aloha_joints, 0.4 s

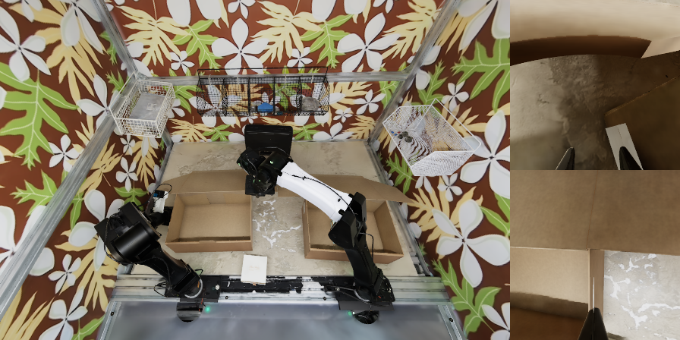R joints 52 124 126 -74 3 51, 304 76 184, 23 22 -95, 4 -98 -22, 0. L joints 47 101 42 -10 49 44, 302 443 30, 70 -36 -62, -25 -93 27, 38. Camera -103 47 878, 59 4 -80, 2 -100 -4
[0.823, 1.767, 0.726, -0.178, 0.860, 0.776, 0.40, 0.916, 2.160, 2.206, -1.285, 0.060, 0.885, 0.00]

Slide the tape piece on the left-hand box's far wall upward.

[0.823, 1.767, 0.726, -0.178, 0.860, 0.776, 0.41, 0.853, 2.120, 1.951, -1.076, -0.085, 0.861, 0.00]
